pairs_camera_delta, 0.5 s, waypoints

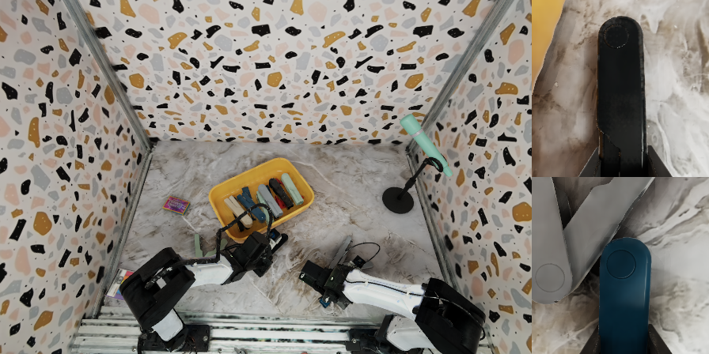R 232 356 922, 26 31 91, 71 58 -40, 30. L 2 272 990, 43 11 90, 70 58 -41, 28. Camera 986, -1 -57 -82

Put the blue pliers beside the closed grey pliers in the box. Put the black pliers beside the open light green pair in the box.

R: position x=+2 y=-39 z=-60 rotation rx=-0.5 ry=+0.3 rz=-0.1 grip=-30 | L: position x=+0 y=-44 z=-62 rotation rx=+0.3 ry=+0.3 rz=-0.1 grip=-28
